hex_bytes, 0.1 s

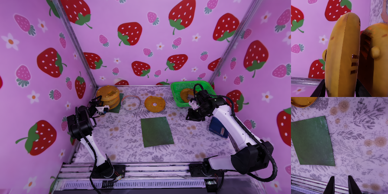R 285 687 388, -28 94 18, 96 28 0, 20. L -349 725 588, 39 -5 92, 4 100 4, 44. Camera 874, 0 77 64, 100 0 0

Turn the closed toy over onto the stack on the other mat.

800800800800800800C947FE7FC7FF800800800FFF
